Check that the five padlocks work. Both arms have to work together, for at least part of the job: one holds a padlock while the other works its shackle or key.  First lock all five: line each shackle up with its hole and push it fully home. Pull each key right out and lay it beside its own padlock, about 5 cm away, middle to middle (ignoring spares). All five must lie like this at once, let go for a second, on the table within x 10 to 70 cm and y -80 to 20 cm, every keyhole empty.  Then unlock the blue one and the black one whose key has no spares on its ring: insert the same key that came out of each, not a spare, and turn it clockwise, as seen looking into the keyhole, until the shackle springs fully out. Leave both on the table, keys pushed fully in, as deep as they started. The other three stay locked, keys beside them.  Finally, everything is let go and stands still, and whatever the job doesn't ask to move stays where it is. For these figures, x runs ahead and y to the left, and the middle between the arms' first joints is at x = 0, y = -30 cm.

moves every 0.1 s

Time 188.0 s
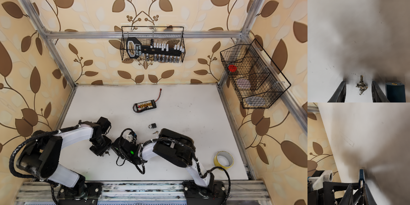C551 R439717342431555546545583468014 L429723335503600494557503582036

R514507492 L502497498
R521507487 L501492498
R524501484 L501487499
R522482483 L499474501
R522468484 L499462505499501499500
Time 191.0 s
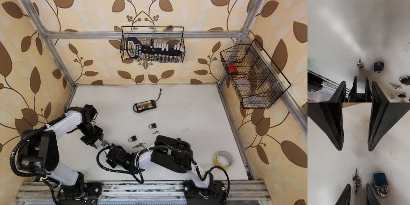C551 R435716332431553549557499582021 L424708340519597483557503582036

hold
R501502500500502500500 L502499500500504500500
R501503499500503500500 L505498499500508500500
R500505498500509500500 L509497498500514500500
R499507497500514501500 L511496496500519500500
R500509497499516501500 L509497495500517501500
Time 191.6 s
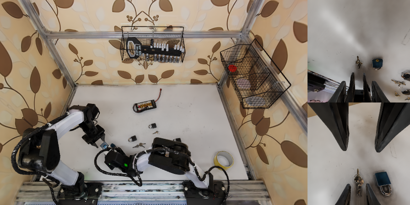C551 R433717331434551555563499578021 L426707340518596481566502575036

R504513499499516499500 L504499496500511501500
R508515503499512498500 L500500496500506501500
R509516505499509498500 L499501497500504502500
R508514504499506498500 L499501498500503502500
R506512503499504498500 L499501498499503502500
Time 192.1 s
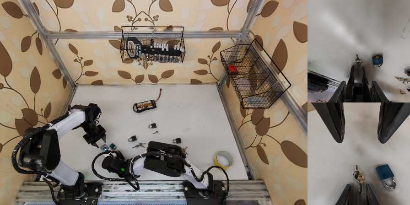C551 R434722331440552562571499570021 L427706340517596480571502571036

R504508502 L499501498
R503506501
R504505500
R504506500
R504505500
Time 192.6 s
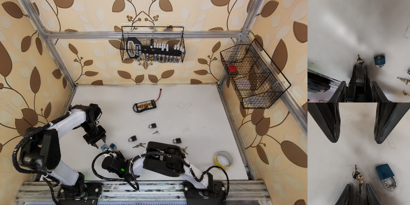C551 R434722331441551562572499569021 L427707339516597479572503569036

R504506500
R504505500
R504505500
R503505500
R503505500
R503505499
R503505500
R503505499
R503505499
R503505499
R503505499
R502504500
R502504500
R501503500
R501502500
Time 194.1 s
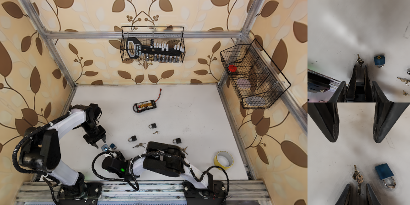C551 R434722331441551563573499569021 L427706339516597479572503569036

R501502500500499499479
R501502500500499499479
R501502500500499499492
R501502500
R501502500
R501502500
R503500498
R505498495
R509493491
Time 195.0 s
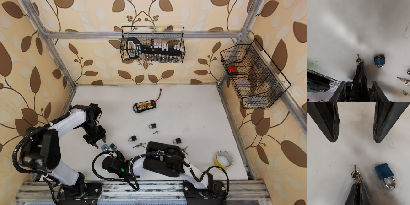C551 R434722331441551563573500569003 L427706339516597479572503569036

R512487488
R513479487 L504502496
R510471488 L507504491
R504462493 L511506486
R499452496500501504498 L512509483
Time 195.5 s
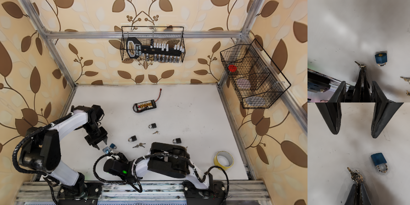C551 R440721327445556561571494570003 L429708337514596477574505567036

R495451499501501507498 L510507485502497499500
R492452500501501509498 L509505490503496499500
R489458500501501510498 L506503495502496499500
R488461500501501510498 L504502498502497499500
R487462501501501511498 L502502499501497499500
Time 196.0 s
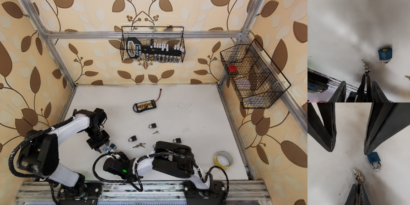C551 R442719327447559561571491570003 L432709334514597478573505568036

R485460501502501512498 L501501499501498499500
R484458501502501513498 L501501498
R483458501502501514498 L501501498
R485461501502501513498 L501501498
R489472501501501510498
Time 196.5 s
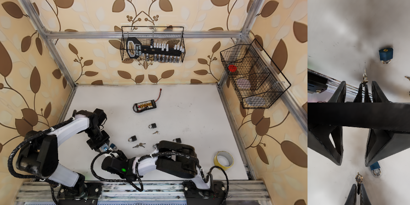C551 R439711327443554561571496570003 L432709333515597479572504569036

R494487501501501506498
R498498501
R500502501
R501504500
R501504500
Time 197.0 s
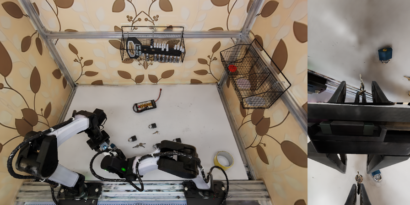C551 R438708327441551562572499569003 L432709333515597479572503569036

R501505500
R502505500
R502505500
R502505500
R502505500
R502505500
R502505500 L499500501
R502505500 L497500503
R501505500502500494498 L497500503
R501505500504500490498 L498500502
R501505499507500483498 L499500502
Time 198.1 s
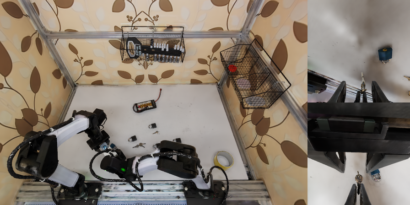C551 R438708327443552563573496569003 L432709333515597479572503569036

R499502499509500478498 L499500502
R500501499510500478498 L499500502
R504503501509500479498 L499500502
R508507502506500483498 L499500502
R508508502504500487498 L499500502
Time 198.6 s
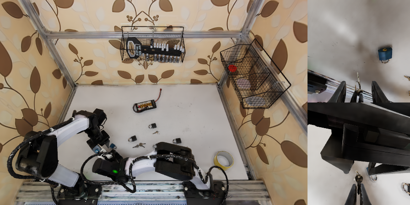C551 R437708327452556568570477568003 L432709333515597479572503569036

R506505502503500492498 L499500502
R503502501502500494498 L499500502
R501500501502500496498 L499500502
R501500501501500496498
hold
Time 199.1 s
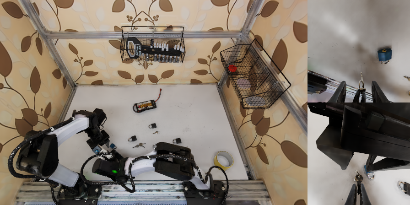C551 R438709327455557569569473567003 L432709334515597479573503569036

hold
hold
hold
hold
hold
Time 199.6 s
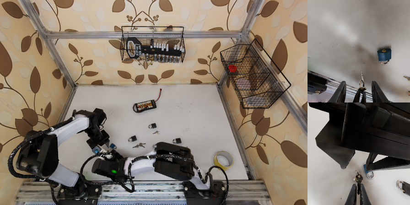C551 R438709327456558569568471567003 L432709334515597479573503569036

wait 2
L502500499
L504501498
L507502495500499500500
L510503494
L512503492500497500500
L513504492500497499500
L509504493500496499500
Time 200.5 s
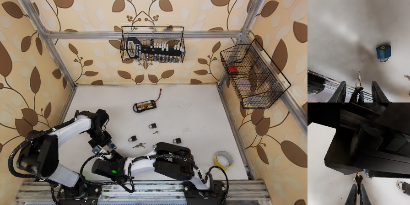C551 R438709327456558569568471567003 L434710333514597479573504569036

L507503494500497499500
L505502494500497499500
L504501495
L504501495
L504501495
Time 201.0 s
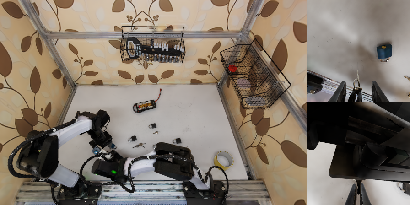C551 R438709327456557569568471568003 L435710332515597480571504570036

L503500496500499499464
L502500497500499499464
L502499498500499499485
R499501498 L502499499500500498489
R499502499 L503499499500500499489
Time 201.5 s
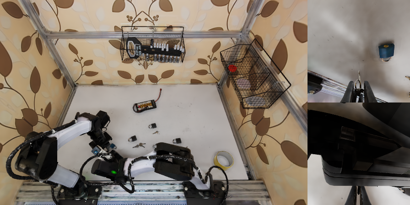C551 R438708327456557570568470567003 L435711331515597480571504571012

L503499500500500499489
L503499500
L503499500
L503499500
L502499500
L502499500
L502499500
L502499500
L502499500
L502499500
L502499500
L502499500
L502499500
L502499500
R500501500500499500518 L502499500
R499501500500499501518 L502499500
R500501500500500500514
R503502500 L496500500
R504503500 L494501501
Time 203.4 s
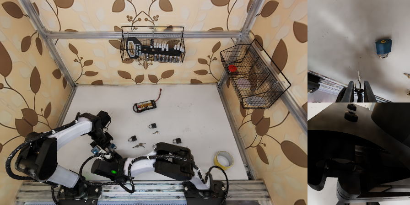C551 R436708326454557568568473568019 L437710331517597480571502571012

R504503500 L495501501
R504503500 L495501500
R504503500 L496501500
R507502497 L496501500
R510501494 L495501501
R512504502498497501527 L491501505
R514506510496493505527 L487501510
R511510522493486510515 L484501516499500502490
R506508538491482514500 L482500518498499502490
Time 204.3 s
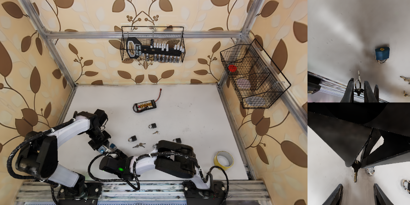C551 R443716331451561562564477573046 L434710335518597481568502573012

R492498541491479521500 L484501527499495502490
R482490535491476525500 L486500528499492502490
R475490519495478523500 L488501531499489502490
R473497505498482517500 L488502534500487502490
R476504492500486512500 L488502533500486502490
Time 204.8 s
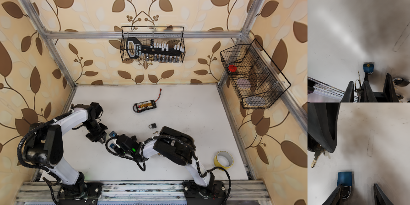C551 R443721346433558547556497583046 L428710346519597484558502582012

R480505490502489509500 L488502532500486502490
R485502493502493507500 L492503522499490502490
R490505494502494504500 L496503513499494502490
R494505494501495502500 L498504505499497502490
R496505494501496500500 L499503504
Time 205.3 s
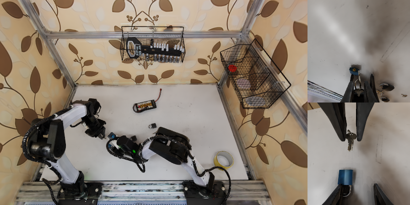C551 R439722346427552544552500585046 L426709352520597486549503587012

R497505494500496500500 L499503504
R498505494500496499500 L499503504
R498505494500496499500 L499503503
R498505494500497499500 L499503502
R498505494500497499460 L499502502
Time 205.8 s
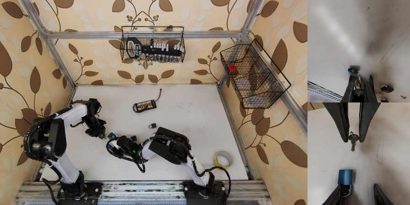C551 R438722345426551543551500586036 L425710353519597485548504587012

R499505495500497499460 L499501502
R501504496500499498474 L500500502
R503505500
R504505500
R504505500
R504505500
R504498499
R504491499
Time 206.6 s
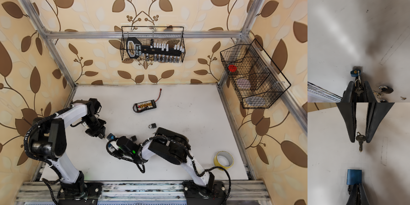C551 R437722344425551542548500588000 L425710353518597485548504587012

R504478498
R505464498
R501457500
R496449503502501504500
R486448507504501509500
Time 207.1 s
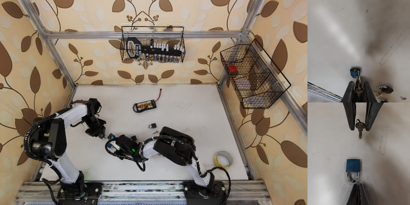C551 R442721342432562539548498588000 L425710353519597485548504587012

R478448511505501512500
R475450513506501513500
R476453513506501513500
R480457511505501513500
R483461509505501512500
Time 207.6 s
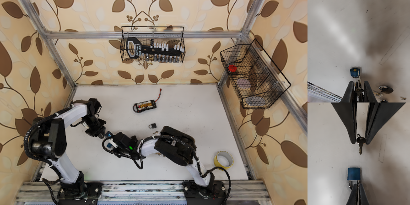C551 R439718343432562539548498588000 L425710353519597485548504587012

R485463509505501512500
R485463509505501512500
R484462509505501513500
R484462509505501513500
R485463509505501512500
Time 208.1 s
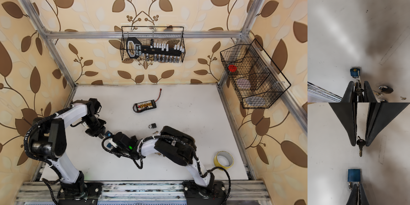C551 R438717344431561539548498588000 L425710353519597485548504587012

R487466508505500511500
R491472506504500509500
R494478504503500507500
R496487502502500504500
R499496500
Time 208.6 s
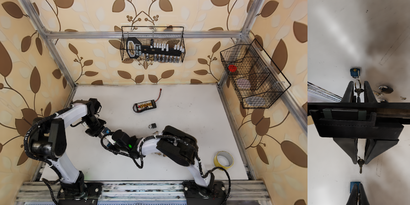C551 R435709345425552542548499588000 L425710353519597485548504587012

hold
R501503500
R501503500
R501503500
R501503500
R501503500
R501503500
R501503499
R501502500
R501503500
R501509498500499499540 L494500500500499500490
R500514496500498499540 L488500500500498500490
R499524495499498499533 L486500500
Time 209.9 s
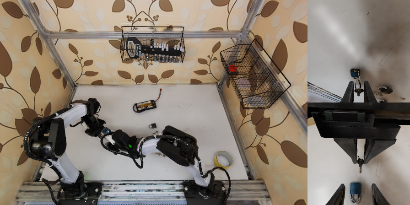C551 R435708345425551542548500588041 L424710354519597486547504588012

R498533495499497499508 L485500500500498500490
R498538496499497498500 L491500498
R499536496499498498500 L495500497
R499525496 L497500497
R499516496 L497500497
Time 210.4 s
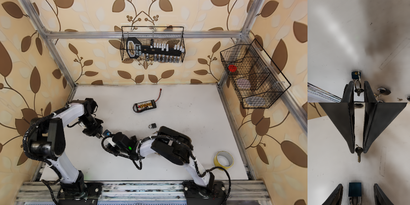C551 R434715346425552542548499588046 L421710354519597486545504589012

R500513496 L497500497
R501514495 L498500497
R501515495499498498500 L498500497
R502515495499498497500 L499500497
R502513495499498498500 L499500497
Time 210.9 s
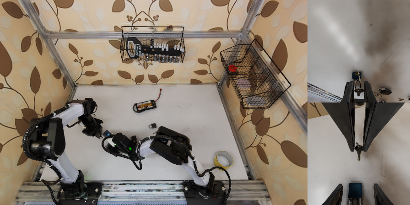C551 R433717346425551541548499588046 L421710354519597486546503589012

R502508496 L499500497
R502504496 L499500498
R501502498
hold
hold
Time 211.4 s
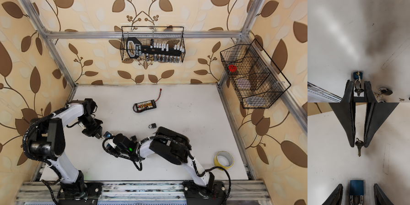C551 R434718345425552540547500588046 L421710353519597486546504589012

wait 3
R499503499 L500500499
R498507499 L500500498500501500490
R498512499500501499500
R497515500
R498511501
R497504503
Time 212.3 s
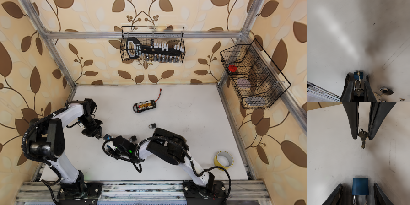C551 R433722343424553539546500589046 L421710353519597486546504588012

R499502503
R499503503
R500503503
R500503503
R500503503500502499460
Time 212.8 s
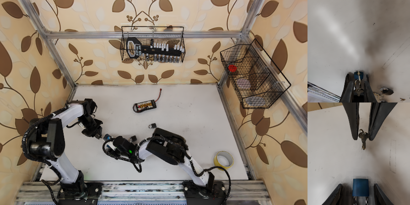C551 R433722343424552539546500589046 L421710353519597486547504588012

R500503503500502499460
R500503503500502499473
R501503503499502499477
R502503502499501499477
R502503501499501499477
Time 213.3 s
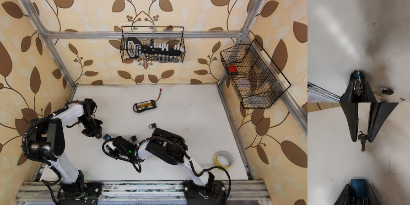C551 R432722344424551540546499589024 L421710353519597486547504588012

R503496500
R503489500
R503475500
R504462499
R502455500
R497447502501500503490
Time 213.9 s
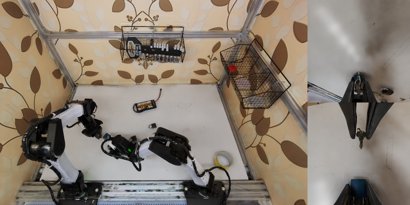C551 R435720343428557539547498588024 L421710353519597486547504588012

R489452505502500506490
R485458508502500507490
R485465508502500507490
R487469507502500507490
R490473505502500507490
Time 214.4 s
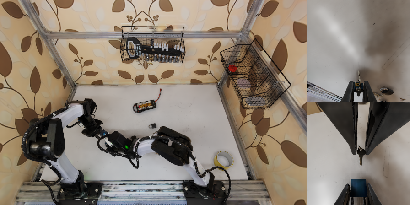C551 R432715344428557539547498588024 L421710353519597486547504588012

R492476504502500506490
R493478504502500506490
R493477504502500507490
R492476505502500507490
R492476505502500507490
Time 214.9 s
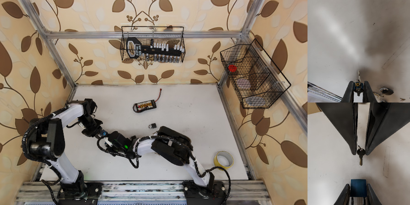C551 R432714345428558539547498588024 L421710353519597486547504588012

R492477504502500507490
R493479502502500506490
R495482501502500505490
R496484501501500504490
R497486502501500504490
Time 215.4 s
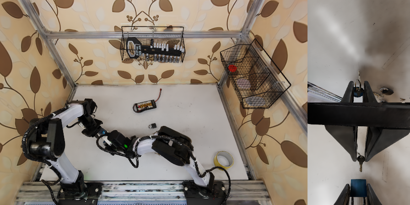C551 R430711345426554540547499588024 L421710353519597486547504588012

R498490501501500503490
R499496500
hold
R501503499
R501503499
R501503500
R501503500
R501503500
R501503499
R501503499
R501503500
R501503500
R501503500 L500500499500499500490
R501503499 L500501499500498500490
R501503499 L500501498500497500490
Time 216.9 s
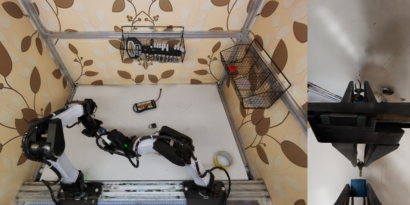C551 R429708346425552541547499588024 L421710353519597485547504588012

R501503499 L500501498500496500490
R501503500 L500501499500496500490
R501503500 L500500501501497499490
R501503500
R501503499 L500500502
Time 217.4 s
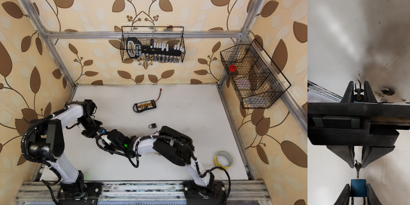C551 R429708346425552541547499588024 L420710351519597485545505589012

R501502500 L501501503
R501503500 L501501503
R501502500 L501500502
R501502499
R501502499
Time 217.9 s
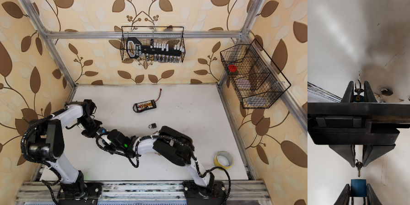C551 R430708346425552541547499588024 L420710352519597486544504590012

R501502500
R501502500
R501502500
hold
L501499499
L502499498
L503499497
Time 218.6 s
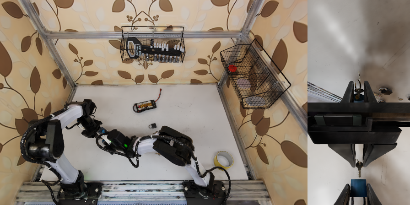C551 R430709346425552541547499588024 L421710352520597487543503590012

L503499497
L504501497
L504502497
L504502498
L505502499
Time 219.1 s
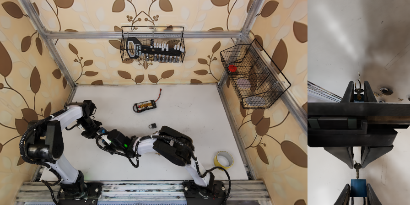C551 R430709346425552541547499588024 L421710351520597487542504591012

L505500499
L505499499
L504498499
L504497499
L504497499
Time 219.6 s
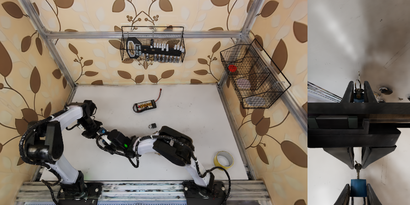C551 R430709345425552541547499588024 L421710351520597487542503591012

L504497498
L505498498
L506499497
L506500497
L506501497
L505500497
L504500498
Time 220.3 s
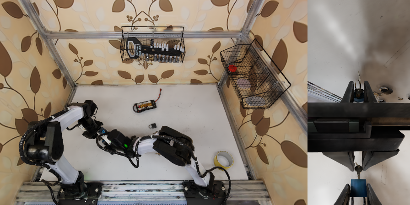C551 R430709345425552541547499588024 L422710351520597487542503591012

L504500498
L503500498
L503500498
hold
hold
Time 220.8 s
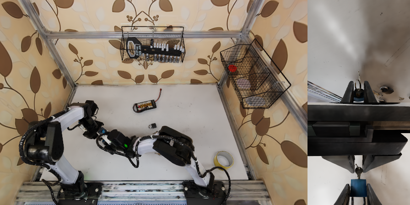C551 R430709345425552541547499588024 L423710350520597487543503590012

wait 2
L503500498499500499490
L505501497498500498490
L507501496498500498490
L509501494498500497490
L509501494498500498490
L506500496
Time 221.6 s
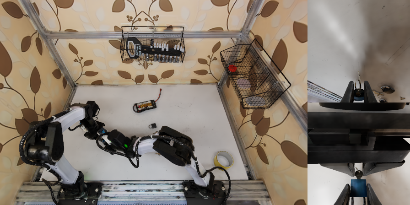C551 R430709345425553540547499588024 L425711350520597486543504590012

L506498496499499500490
L506498496
R499498500 L506498496
R499498500 L506498496
R499498500 L506498496
